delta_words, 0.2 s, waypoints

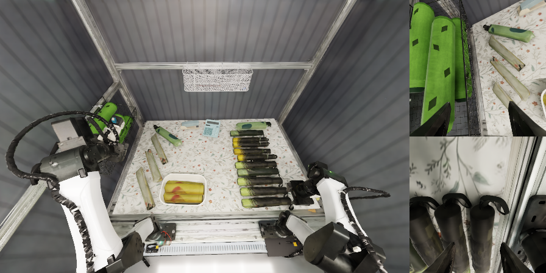R 425 710 186, -7 100 2, 1 2 -100, 51. L -353 420 304, -22 68 70, 91 40 -11, 63. Camera 795, -1 77 63, 100 1 0

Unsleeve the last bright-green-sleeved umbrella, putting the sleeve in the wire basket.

R left 2 up 13 near 5 tipnear 1 close 1 L right 19 down 12 near 6 tipnear 2 cw 1 tipright 2 close 1
